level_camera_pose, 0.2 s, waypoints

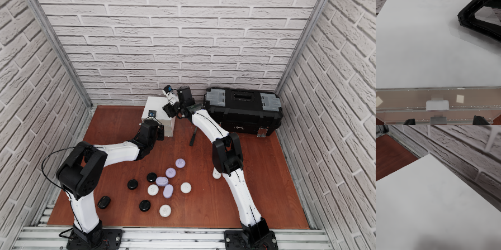R -96 718 709, -62 51 60, 70 0 72, 44. L -150 758 603, 7 45 89, 100 0 -7, 46. Camera 884, 1 78 63, 100 -1 0
R476679427438551560570500572044 L463690401507545589600500493046

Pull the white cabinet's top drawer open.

R476681428438549561570500571044 L462690403507546589600500493044
